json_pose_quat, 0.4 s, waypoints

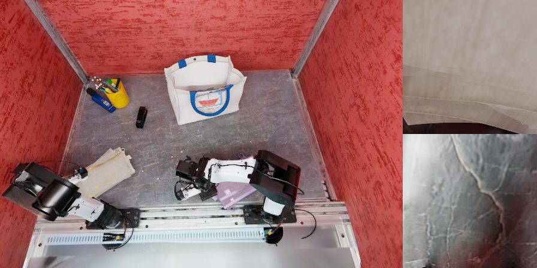R 107 -54 16, -1 0 -100, 92 39 -1, 60. L 99 508 18, -4 5 -100, -71 -70 0, 63. Camera -115 -40 934, 47 -1 -88, -3 -100 -1
{"right": {"position": [0.107, -0.054, 0.016], "rotation": [0.002, -0.554, -0.833, 0.004], "gripper": 0.060}, "left": {"position": [0.099, 0.508, 0.018], "rotation": [0.013, -0.923, 0.385, 0.029], "gripper": 0.063}}

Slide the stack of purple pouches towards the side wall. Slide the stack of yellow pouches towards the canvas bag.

{"right": {"position": [0.107, -0.054, 0.007], "rotation": [0.002, -0.552, -0.834, 0.004]}, "left": {"position": [0.099, 0.508, 0.008], "rotation": [0.013, -0.922, 0.386, 0.028], "gripper": 0.062}}
